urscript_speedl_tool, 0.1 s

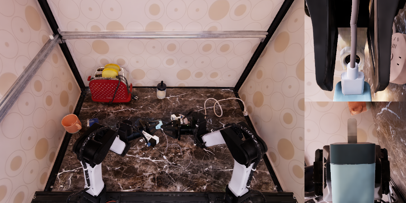R 63 750 437, -99 10 8, 7 96 -26, 29. L 28 760 466, 89 8 44, 5 96 -27, 27. Camera 885, 0 77 64, 100 -1 0

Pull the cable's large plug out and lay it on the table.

speedl(in_tool([0.000, 0.000, 0.000, 0.05, -0.01, -0.01]), a=5) # right
rq_move(255) # right
speedl(in_tool([0.000, 0.000, 0.000, 0.00, 0.00, 0.00]), a=5) # left
rq_move(254) # left
